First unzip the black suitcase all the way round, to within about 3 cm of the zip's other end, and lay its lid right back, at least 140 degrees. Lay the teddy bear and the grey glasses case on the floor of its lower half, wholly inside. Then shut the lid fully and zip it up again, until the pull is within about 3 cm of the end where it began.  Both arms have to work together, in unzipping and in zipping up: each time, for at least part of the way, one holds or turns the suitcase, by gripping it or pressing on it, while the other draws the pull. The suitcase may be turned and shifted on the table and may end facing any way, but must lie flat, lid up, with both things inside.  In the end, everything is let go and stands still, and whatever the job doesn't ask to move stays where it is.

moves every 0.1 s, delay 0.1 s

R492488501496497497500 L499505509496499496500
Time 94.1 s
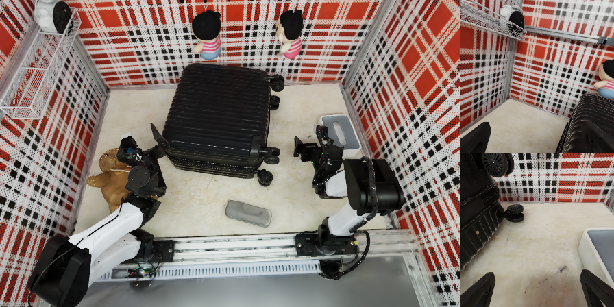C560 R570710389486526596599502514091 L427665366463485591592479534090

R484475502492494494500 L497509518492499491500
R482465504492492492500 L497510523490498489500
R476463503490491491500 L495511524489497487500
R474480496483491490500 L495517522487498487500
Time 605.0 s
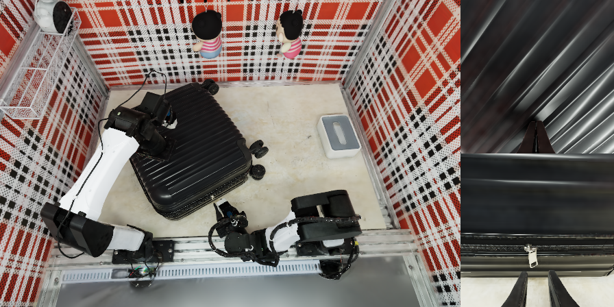C560 R487710323450519585585494552024 L449679350508598520596498472000

R496492502500498506500 L487529469479499509500
R497493502500498505500 L486530469478499509500
R497494502500499505500 L486530469478499509500
R498495501500499504500 L487530469478499509500
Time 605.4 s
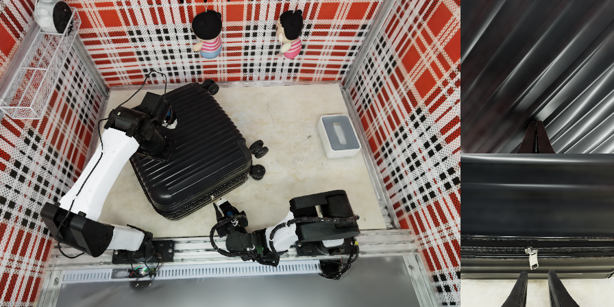C560 R486709324449517584585495552024 L449679350508598520596498472000

R498496500499499503500 L487530469478499509500
R499497500 L487529469479499509500
L487529469479499509500
L487530469478499509500
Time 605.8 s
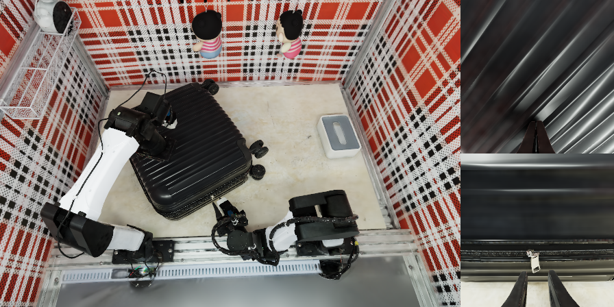C560 R486709324448517584585497553024 L449679350508598520596498472000

L487530469478499509500
L487530469478499509500
L487529469479499509500
L487529469479499509500
L487529469478499509500
L486530469478499509500
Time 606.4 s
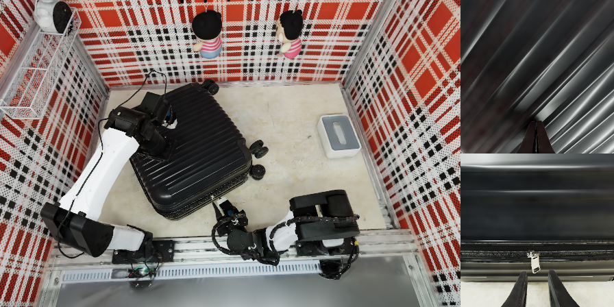C560 R486708324448517584585497553024 L449679350508598520596498472000

L486530469478499509500
L487529469479499509500
L487529469478499509500
L487530469478499509500
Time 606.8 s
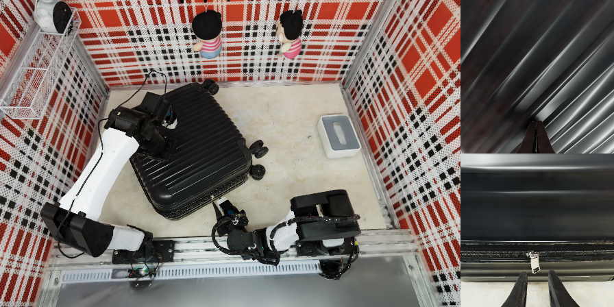C560 R486708324448517584585497553024 L449679350508598520596498472000

L487530469478499509500
R497500504 L487529469479499509500
R494501507 L487529469479499509500
R492501509 L487529469479499509500
R489501508 L487530469478499509500
R488501504 L486530469478499509500
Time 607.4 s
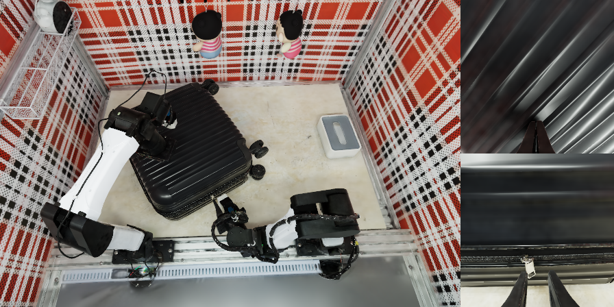C560 R486709326449517584586498552024 L449679350508598520596498472000

R488502504 L486530469478499509500
R489502504 L487529469478499509500
R489502506 L487530469478499509500
R489502504 L487529469479499509500
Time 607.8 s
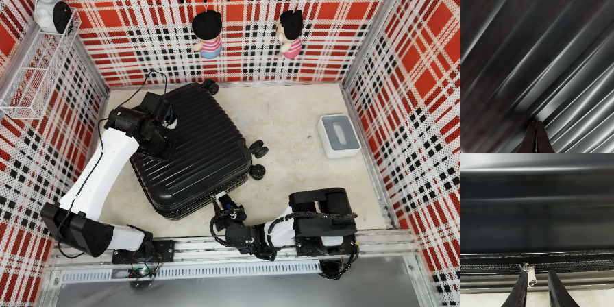C560 R485708328449517584586499552024 L449679350508598520596498472000

R490502501 L487529469479499509500
R492502499 L487529469479499509500
R493502499 L487530469478499509500
R493502499 L487530469478499509500
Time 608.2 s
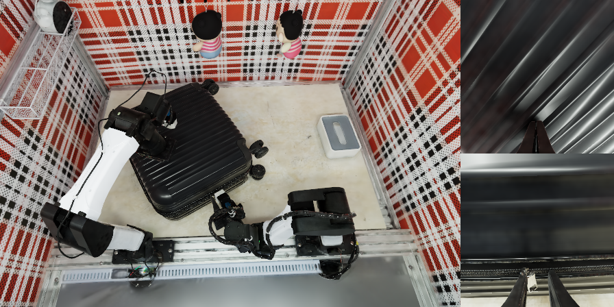C560 R484709329449517584585499552024 L449679350508598520596498472000

R493501499 L487530469478499509500
R494501499 L487529469479499509500
R496500500 L487529469479499509500
L487529469478499509500
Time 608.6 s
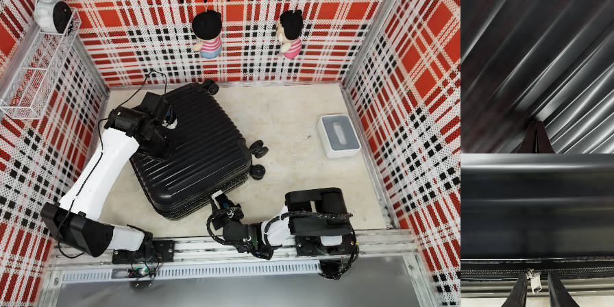C560 R482709329448517584585498553024 L449679350508598520596498472000

L486530469478499509500
L486530469478499509500
L487529469479499509500
R500501499500500500476 L487529469478499509500
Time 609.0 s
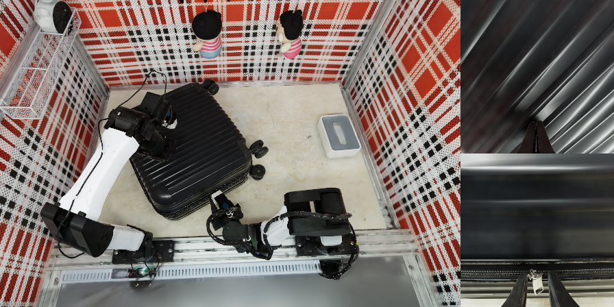C560 R482709329448517584585498553024 L449679350508598520596498472000

R500502499500500500476 L487530469478499509500
R500502499500500500492 L487530469478499509500
R501502499500500500493 L487529469479499509500
R501502499500500500493 L487529469479499509500
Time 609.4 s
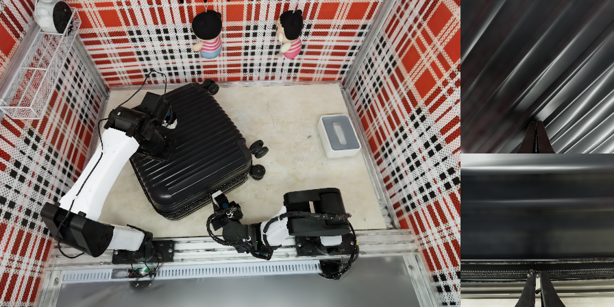C560 R482709329448516584585498553008 L449679350508598520596498472000

R501502500500500499493 L487529469479499509500
R501502500 L487530469478499509500
R501502500 L487530469478499509500
R501502500 L486530469478499509500
R501502500 L487529469479499509500
R501502500 L487529469479499509500
R501502500 L487530469478499509500
R501502500 L486530469478499509500
L487530469478499509500
L487529469479499509500
L487529469479499509500
L487530469478499509500
L487530469478499509500
L487530469478499509500
L487529469479499509500
L487529469479499509500
L487529469478499509500
L486530469478499509500
L486530469478499509500
L487529469479499509500
L487529469478499509500
R501501500500501499514 L487530469478499509500
R501501500500500499508 L487530469478499509500
R501501501500501499506 L487529469479499509500
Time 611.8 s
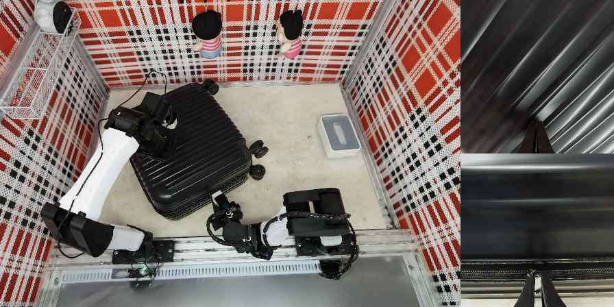C560 R482710329448517584585497553013 L449679350508598520596498472000

R500496501 L487529469479499509500
R499494500500500504500 L487529469479499509500
R499493500500500504500 L487530469478499509500
R499493500500500504500 L487530469478499509500
R499494499500500504500 L486530469478499509500
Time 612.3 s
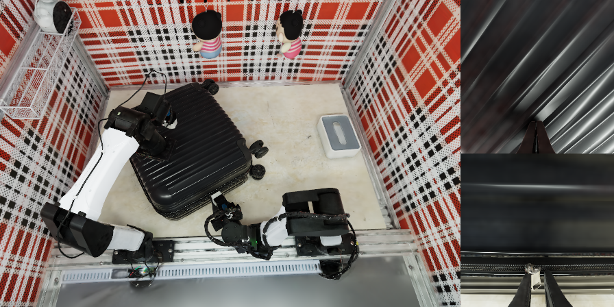C560 R482711329449518584585495553016 L449679350508598520596498472000

R500495498500500503500 L487529469479499509500
R501496499 L487529469479499509500
R501498499 L487530469478499509500
R501498499 L486530469478499509500
